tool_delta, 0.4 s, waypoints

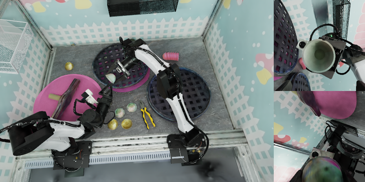R -148 706 446, -78 35 -52, 62 56 -55, 56. L -151 707 378, 28 -8 96, 18 -97 -14, 90. Camera 899, -2 89 46, 100 2 0

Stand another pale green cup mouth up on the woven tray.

R495498499502496501489 L501502505500503499501
